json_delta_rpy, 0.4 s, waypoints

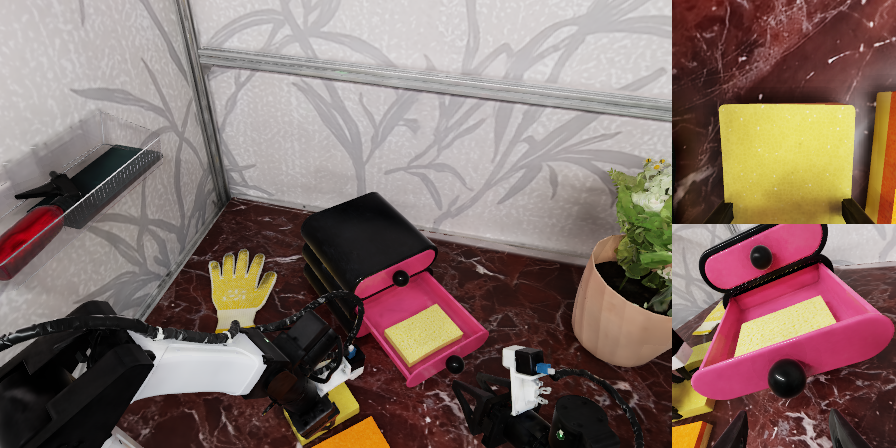R 298 -84 95, 66 71 -26, 63 -70 -33, 52. L 230 151 17, 25 -25 -94, -69 -73 1, 55. Camera -110 29 760, 72 20 -66, 27 -96 0

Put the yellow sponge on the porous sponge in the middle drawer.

{"right": {"position": {"x": 0.0, "y": 0.0, "z": 0.1}, "rotation": {"roll": 0.1, "pitch": -0.1, "yaw": 0.0}, "grip": 0.56}, "left": {"position": {"x": 22.3, "y": -21.7, "z": 143.6}, "rotation": {"roll": -0.2, "pitch": -0.4, "yaw": -0.6}, "grip": 0.52}}
